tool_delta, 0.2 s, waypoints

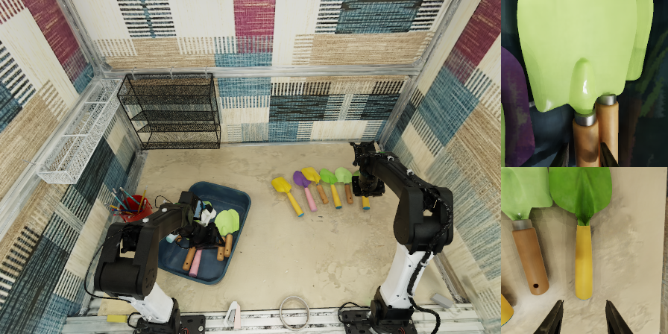R 426 800 532, 32 94 15, 94 -29 -18, 41. L -121 847 358, 57 82 -3, 82 -57 -2, 30. Camera 876, -1 77 64, 100 1 0

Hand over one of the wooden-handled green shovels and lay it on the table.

R500500500500500499501 L502500504501500499499
